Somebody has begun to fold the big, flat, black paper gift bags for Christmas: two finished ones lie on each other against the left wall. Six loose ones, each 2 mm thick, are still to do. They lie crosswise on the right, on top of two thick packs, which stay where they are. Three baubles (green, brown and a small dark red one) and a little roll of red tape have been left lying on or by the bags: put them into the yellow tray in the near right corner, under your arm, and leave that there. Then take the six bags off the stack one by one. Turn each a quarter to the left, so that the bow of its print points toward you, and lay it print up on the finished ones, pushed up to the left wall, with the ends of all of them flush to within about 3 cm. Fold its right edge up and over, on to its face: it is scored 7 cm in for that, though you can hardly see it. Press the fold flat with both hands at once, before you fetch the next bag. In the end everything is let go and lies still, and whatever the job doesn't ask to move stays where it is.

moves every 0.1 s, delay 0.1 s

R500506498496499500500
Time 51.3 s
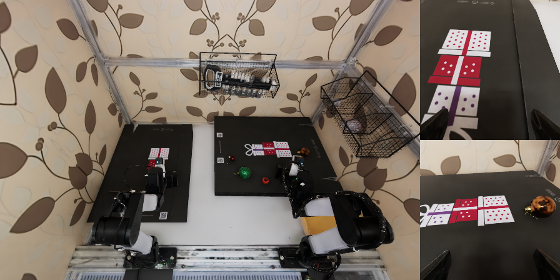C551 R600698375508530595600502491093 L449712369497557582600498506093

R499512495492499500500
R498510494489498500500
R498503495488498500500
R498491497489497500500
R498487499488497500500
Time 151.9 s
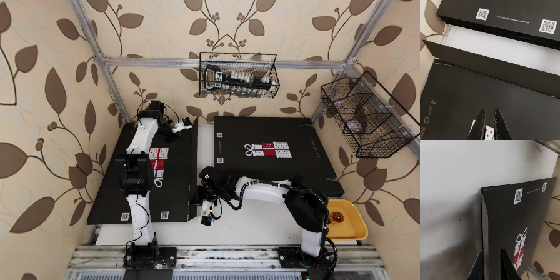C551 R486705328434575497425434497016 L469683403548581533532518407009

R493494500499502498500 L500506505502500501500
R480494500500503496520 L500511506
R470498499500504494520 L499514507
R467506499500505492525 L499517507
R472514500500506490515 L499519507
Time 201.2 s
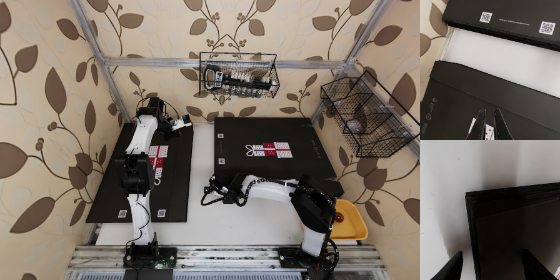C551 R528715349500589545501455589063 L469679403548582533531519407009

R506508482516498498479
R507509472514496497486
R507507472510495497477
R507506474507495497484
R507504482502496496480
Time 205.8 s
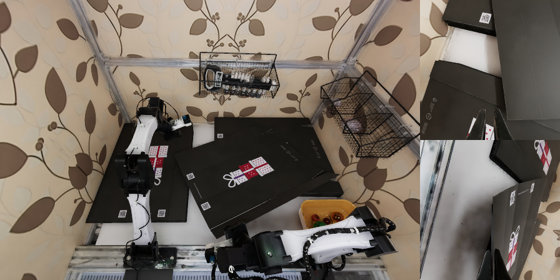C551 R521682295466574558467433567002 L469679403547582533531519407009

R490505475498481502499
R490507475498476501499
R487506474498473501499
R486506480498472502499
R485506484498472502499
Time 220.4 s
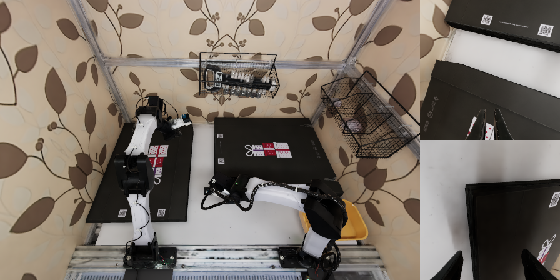C551 R528706346501586551497449586065 L469677403547581534532520407009

R501497503 L500503501
R500498501 L500503501
L500503500
L500503500
L500503500
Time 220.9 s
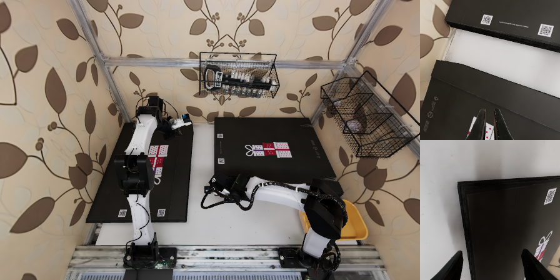C551 R529705347502585553498447585065 L469677403547581534532520407009

L500503500
L500502500
L500502500
L500502500
L500502500
L500502500
L500502500
L500502500
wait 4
R497508500495499501500
R495516500490498503500
R495525503489499502500
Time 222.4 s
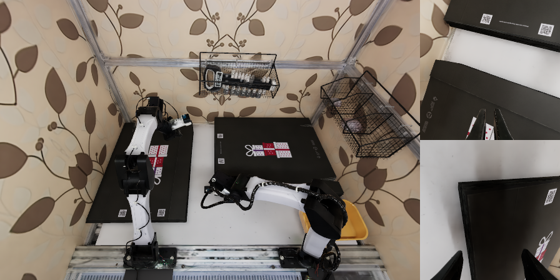C551 R529705348501586552499448586065 L469678403547582533532519407009

R497533503489499501500
R497534500492498499500
R498530498495497500500
R497522501500498501500
R498517503503500501500
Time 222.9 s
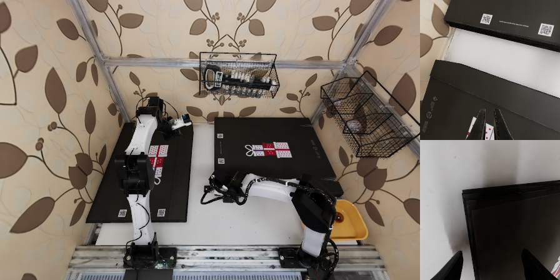C551 R528713349501590544501456590065 L469678403547582533532519407009

R499513497509499500486
R501510490514498499486
R504508481516497497479
R505508472515495497486
R505507472511495497477
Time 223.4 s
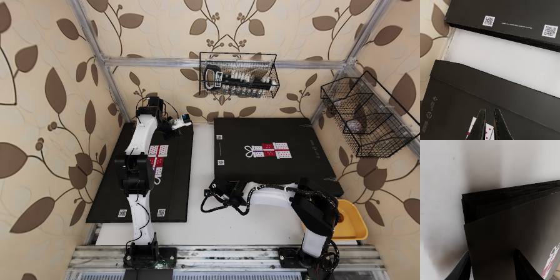C551 R528715348500582558500442582043 L469678403547582533532519407009

R506506474507495497484
R506503483503496496480
R508505489499497495488
R508499495497498495487
R509497497495498495492
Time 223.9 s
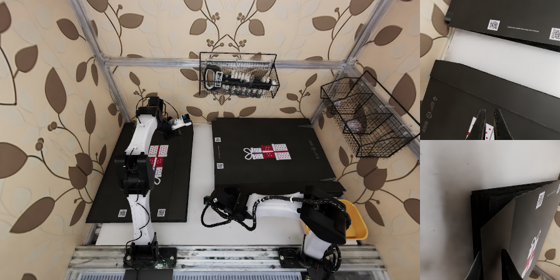C551 R527710344497572569496431572016 L469678403547582533532519407009

R507490499495498496485
R506487500494498496489
R506491496492498496500
R506497492492498495500
R502492494496498497500
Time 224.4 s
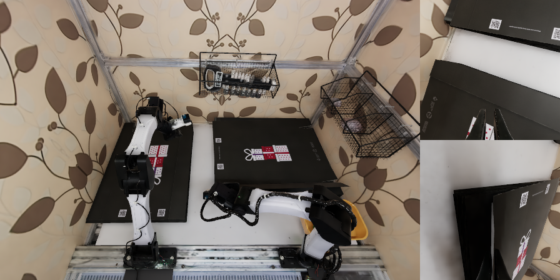C551 R526703346497573568497432573001 L469678403547582533532519407009

R501489495498498498500
R502492496499498498499
R502493497
R503496498
R503496498
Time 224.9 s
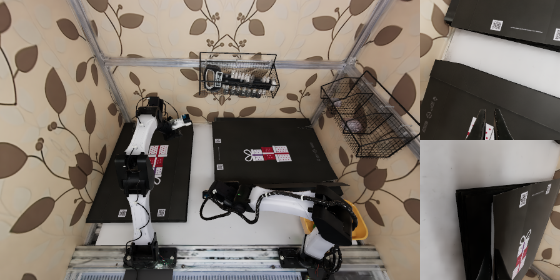C551 R526701345497575566496434575001 L469678403547582533532519407009

R503496498
R503496498
R503497499
R502498500
hold
hold
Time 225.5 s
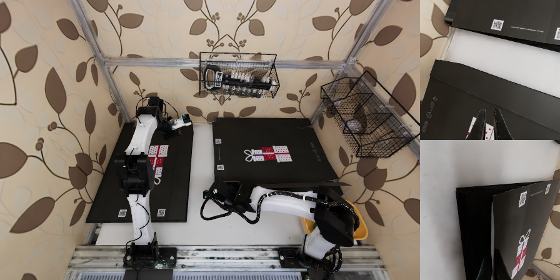C551 R527700345497575566496434575002 L469678403547582533532519407009

hold
hold
R504492494499500499499
R507485487
R505470473499499503499
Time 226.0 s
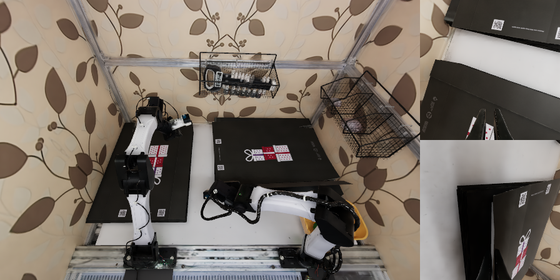C551 R527699344498575566494434575002 L469678403547582533532519407009

R500461463500498506499
R495466456500497507499
R494477456500496506499
R493488457499497505499
R494494471499500505499
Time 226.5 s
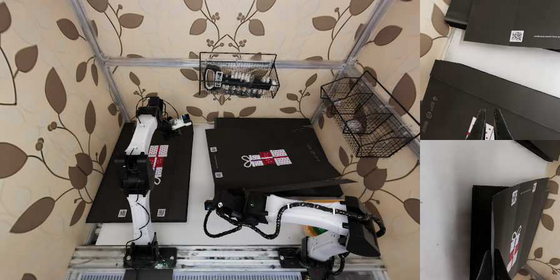C551 R527687329489575565489434574002 L469678403547582533532519407009

R493495471499499505499
R490493468500498507499
R487490460500495508499
R488491468500496508499
R490492469499495507499
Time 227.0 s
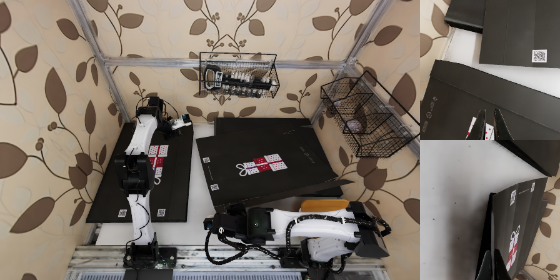C551 R524685314482575563482434573002 L469678403547582533532519407009

R490493467499493507499
R488493459499490507499
R489494467498492507499
R491497467498489505499
R492499464498486504499
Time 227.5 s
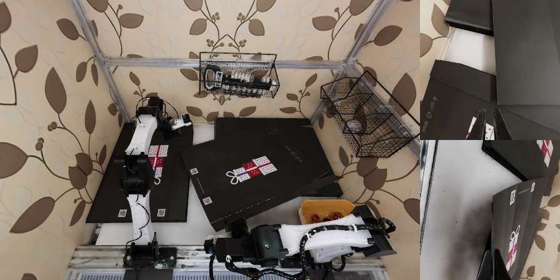C551 R522682301471575560473434570002 L469678403547582533532519407009

R493500468498487503499
R493504470498483502499
R493507474498481501499
R492508475498477501499
R489507474498473501499
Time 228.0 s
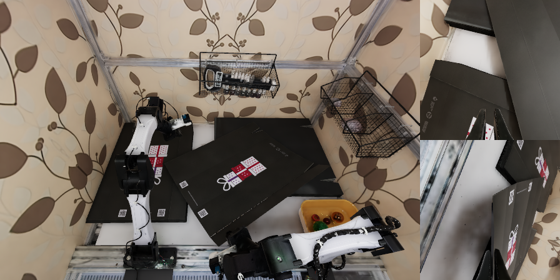C551 R522681291460574554459433562002 L469678403547582533532519407009

R487506481498473502499
R486507485498472502499
R486508493498472503499
R486508500498472503499
R485507507499471504499
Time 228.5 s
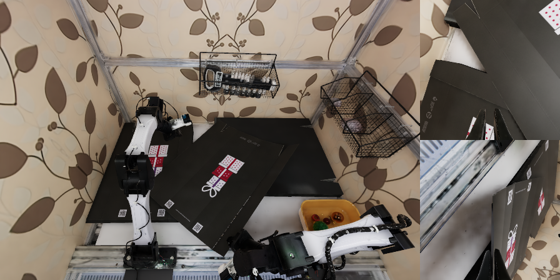C551 R522684288448576540440435546002 L469678403547582533532519407009

R483506508500469505499
R480506511500467505499
R477505512501465506499
R474505518501468507499
R473507521501470507499
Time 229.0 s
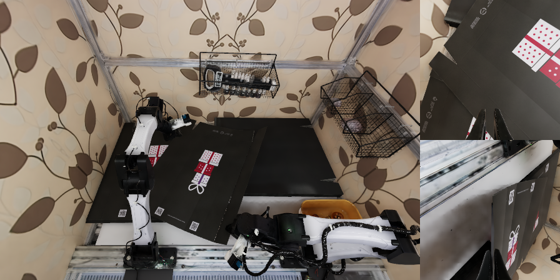C551 R521687299440576525429435527002 L469678403547582533532519407009

R475508516500475506499
R474508517499478506499
R471504520499480507499
R468501527499481508499
R470496522499485509499
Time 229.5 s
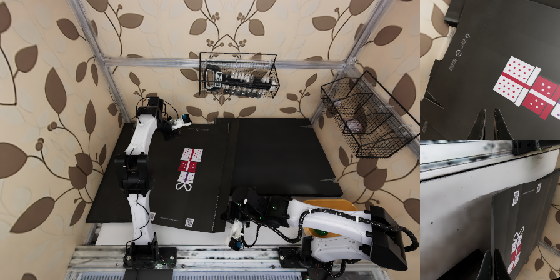C551 R516693311438578511423437512002 L469678403547582533532519407009

R468496521499486509499
R466499521499486508499
R464502524499487508499
R461504522499489507499
R460504517499491507499
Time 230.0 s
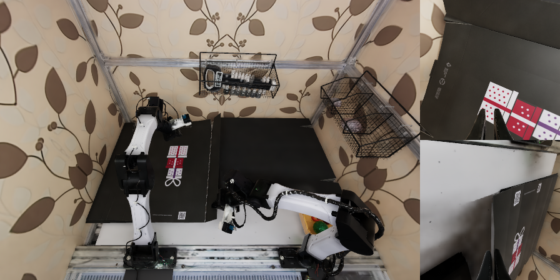C551 R507695322436577503423436503002 L469678403547582533532519407009

R466501510499492507499
R468502507499494506499
R470502504499495505499
R469503505499496505499
R474504503499497504499
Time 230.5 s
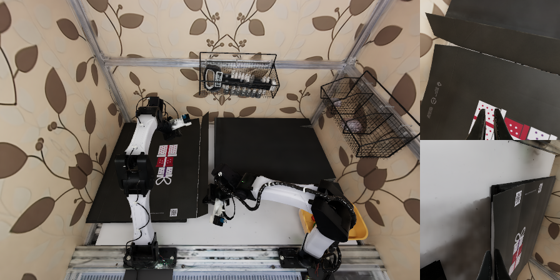C551 R498698327435576499424435499002 L469678403547582533532519407009

R476504500499497504499
R477503499499497503499
R478504499499497503499
R480504498499498503499
R482505498499498502499
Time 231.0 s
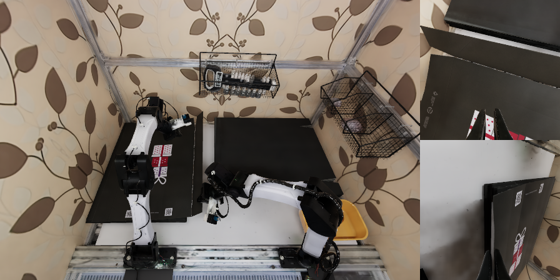C551 R492699328435576498424435497002 L469678403547582533532519407009

R483505498
R484504499
R486504498
R488504498
R488504498
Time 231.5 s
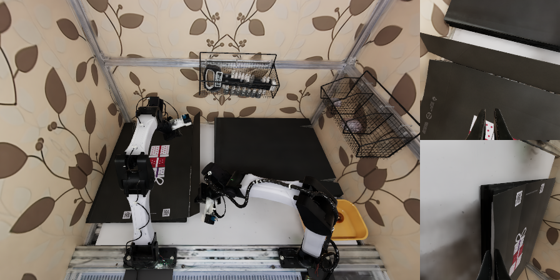C551 R490699328435576497424435496002 L469678403547582533532519407009

R489504499499499502515
R489504499499499502515
R490504498498499502512
R491506497497500502500
R493506496497500502500
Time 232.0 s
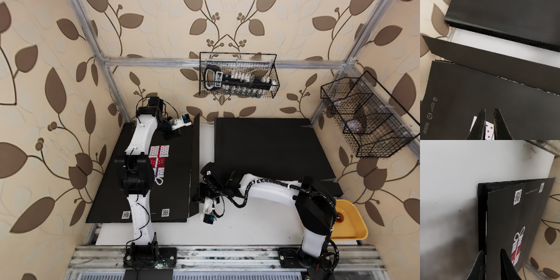C551 R489699329435576498424435495016 L469678403547582533532519407009

R494502497497500502500
R496500497498500502500
R498500498
R499500498
R500501498
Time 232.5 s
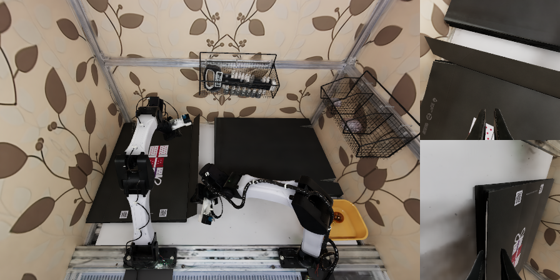C551 R487700328434575497425434496016 L469678403547582533532519407009

R501501498
R502502499
R502502499
R502502499
R502502499
R502502499
R502502499
R502502499
R502502499
R501501499
hold
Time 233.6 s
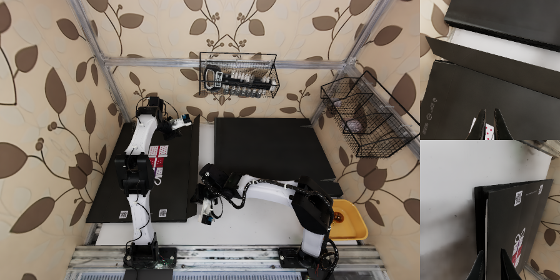C551 R487700328434575497425434496016 L469678403547582533532519407009

hold
R496497499499501499500 L500503502
R491493499499502498500 L500506504501500499500
R477492500499503497520 L500511505
R465491503500505496520 L500516506
R461498506501507495525 L500516507
R465505506501508493515 L500516509
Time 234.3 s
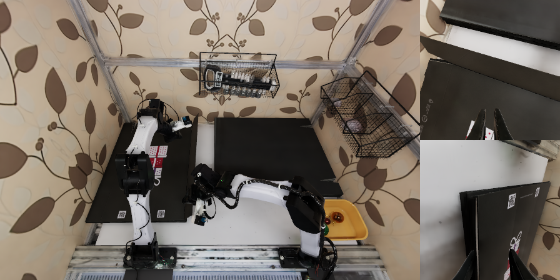C551 R479698326435576496424435497039 L469682403547582532532518407009

R472510507501508494510 L500513511503500499500
R476511507501508494500 L501510512504501499500
R483512507501507496500 L501520513504501499500
R486511507501506497500 L501533512503500499500
R492508507501505498500 L500531510
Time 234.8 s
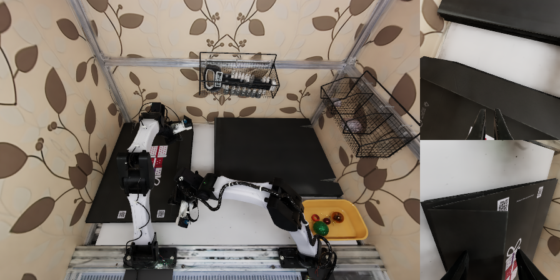C551 R467702326439579499421439500052 L469688405547582533532519407009

R493506508501504499500 L500534509
R494506508502503499500 L500533510504500499500
R494505507502503500500 L500533508504500499500
R495509507502503499500 L500536507503500500500
R495511506502502499500 L499537505502500500500
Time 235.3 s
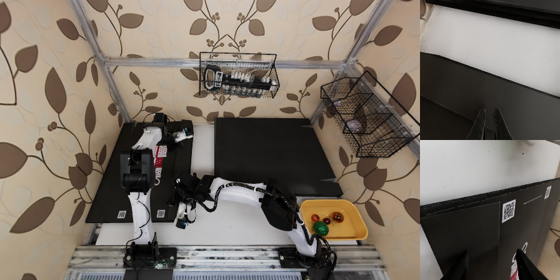C551 R466706326441581499419441502052 L469704404548582531532517407009

R503520504501503496500 L495534501500499502500
R508525503500503493500 L492528499498498504500
R513531501499503491500 L490523497497498506500
R514531501499503490500 L489524495495498506500
R517537499498503488500 L487527492494497507500
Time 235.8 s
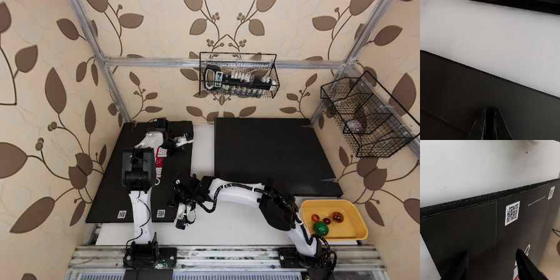C551 R466708326441581499419441502052 L469711404548582531532516407009

R520541499498503487500 L486530490492497507500
R522544498498503486500 L486533488491497508500
R523546498498503485500 L486535487491497509500
R525548497497503484500 L485536485490497509500
R526550496497503484500 L484538484489497509500
R528552495496503483500 L483540483489497510500
R530555495496503482500 L483542482488496510500
R530556495496503481500 L482542482488496510500
R530556495496503481500 L482542482488496510500
R530556494496503481500 L483542482488497511500
R530556495496503481500 L482542482488497511500
R530556494496503481500 L482542483489497510500
R530556494496503481500 L482542483489496510500
R530556495496503481500 L482542483488496510500
R530556495496503481500 L482542482488496510500
R530556495496503481500 L482542482488497511500
